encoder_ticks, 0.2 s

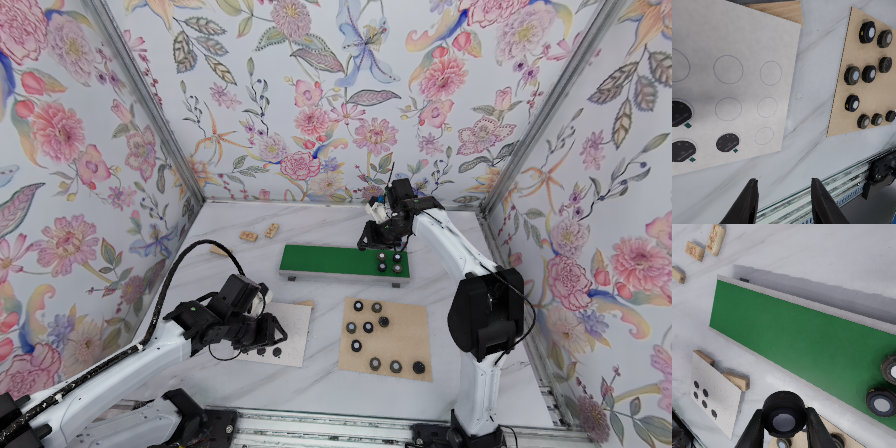R joints 17 119 108 -57 -27 9, 439 -86 163, 18 54 -82, 29 -82 -48, 28. L joints -31 65 39 -41 21 -40, 183 129 105, 15 -50 -85, 5 -86 51, 37. Camera -44 -36 809, 65 4 -76, 6 -100 -1
2244,3406,3275,1404,1745,2149,28,1698,2786,2493,1587,2291,1591,37

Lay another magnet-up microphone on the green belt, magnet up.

2265,3517,3406,1284,1853,2123,22,1654,2838,2449,1615,2194,1543,37
